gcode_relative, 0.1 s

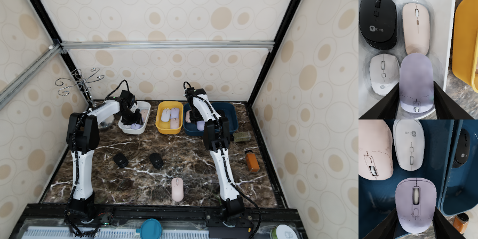R 494 -209 77, 13 -28 -95, -1 -96 28, 58. L 491 181 61, 26 -21 -94, -9 -98 20, 58. Camera -167 -97 858, 66 2 -75, 2 -100 0

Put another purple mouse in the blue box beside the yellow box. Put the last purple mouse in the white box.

T1 G91 G1 X-0.3 Y0.1 Z-4.3 A0.1 B0.0 C0.2 S43.6
T2 G91 G1 X0.0 Y0.2 Z-3.7 A-0.1 B-0.2 C-0.1 S44.0
